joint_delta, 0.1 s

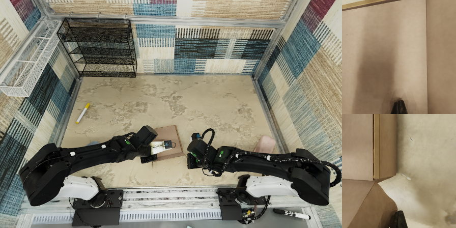R joints 59 67 28 -22 8 49, 154 -91 49, 36 34 -87, 18 -94 -29, 0. L joints -51 74 35 -20 0 33, 192 70 65, 32 -41 -86, -95 -18 -27, 0. Camera -163 27 882, 57 -3 -82, -2 -100 3

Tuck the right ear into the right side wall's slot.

R503497506516495507500
